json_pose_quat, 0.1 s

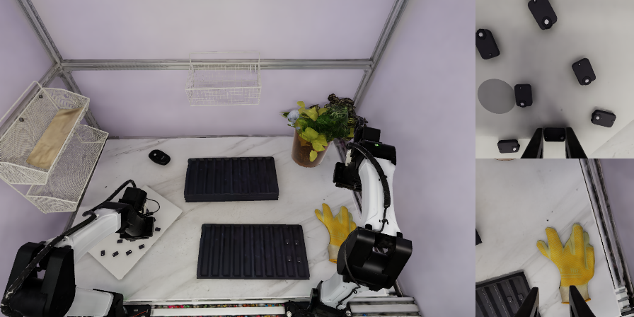R 331 -410 213, 28 -9 -96, -30 -95 0, 27. L 255 266 29, 17 1 -98, 6 -100 0, 17. Camera -121 -55 905, 63 -2 -77, -2 -100 0
{"right": {"position": [0.331, -0.410, 0.213], "rotation": [0.024, 0.977, -0.152, 0.145], "gripper": 0.027}, "left": {"position": [0.255, 0.266, 0.029], "rotation": [0.002, -0.996, -0.031, -0.088], "gripper": 0.017}}

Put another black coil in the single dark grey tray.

{"left": {"position": [0.261, 0.259, 0.054], "rotation": [-0.010, -0.991, -0.021, -0.133], "gripper": 0.008}}
